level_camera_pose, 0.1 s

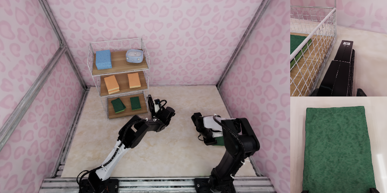R 434 881 371, 64 77 -5, -8 0 -100, 57. L 55 850 617, -36 25 90, 93 1 37, 42. Camera 894, -1 77 64, 100 1 0
R608720343564577495492500400057 L514713404464525590593501537042

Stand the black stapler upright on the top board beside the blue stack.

R608716343563577495492500400017 L514712406465525590593500536038
